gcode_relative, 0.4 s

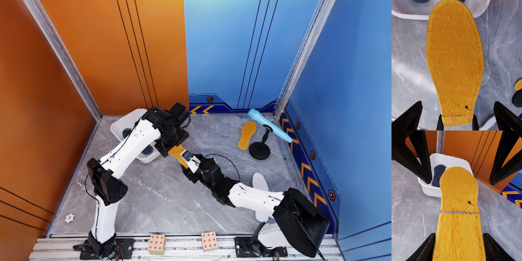R 302 -18 171, 75 58 -33, 66 -71 25, 58. L 351 39 218, 27 -5 -96, 65 -73 22, 90. Camera -129 -56 878, 65 0 -76, -1 -100 -1

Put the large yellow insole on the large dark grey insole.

T1 G91 G1 X0.0 Y0.0 Z0.0 A0.0 B0.0 C0.0 S37.3
T2 G91 G1 X3.5 Y-8.9 Z-41.5 A0.1 B0.2 C-1.0 S91.6
